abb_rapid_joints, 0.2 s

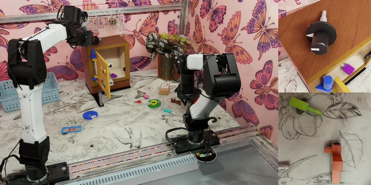R joints -7 58 36 -59 11 52, 165 -352 86, 16 -20 -97, -86 -51 -4, 24. L joints -30 103 104 -31 -1 1, 463 39 329, 75 -43 -50, -50 -87 -1, 3. Camera -685 148 715, 82 -26 -51, -30 -95 0
T_ROB_R: MoveAbsJ [-6.6,57.6,36.3,-58.6,11.3,51.8], vmax, fine, tool0;
T_ROB_R: g_MoveTo 24.5;
T_ROB_L: MoveAbsJ [-30.3,103.4,103.9,-31.0,-0.7,0.5], vmax, fine, tool0;
T_ROB_L: g_MoveTo 2.9;

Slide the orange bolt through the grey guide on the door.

T_ROB_R: MoveAbsJ [-6.8,57.1,36.3,-60.8,12.8,51.4], vmax, fine, tool0;
T_ROB_R: g_MoveTo 24.4;
T_ROB_L: MoveAbsJ [-30.3,103.0,102.4,-29.4,-0.6,0.5], vmax, fine, tool0;
T_ROB_L: g_MoveTo 2.3;
